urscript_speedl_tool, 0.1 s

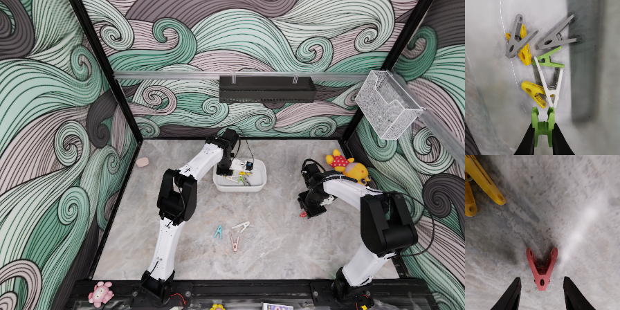R 317 843 409, 0 100 1, 36 1 -93, 43. L -14 787 581, 12 96 27, -13 28 -95, 18. Camera 872, 1 76 65, 100 -1 0

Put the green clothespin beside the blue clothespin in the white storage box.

speedl(in_tool([-0.001, 0.029, 0.031, -0.12, -0.05, 0.00]), a=5) # right
rq_move(132) # right
speedl(in_tool([0.001, 0.005, 0.074, -0.08, -0.04, 0.01]), a=5) # left
rq_move(255) # left
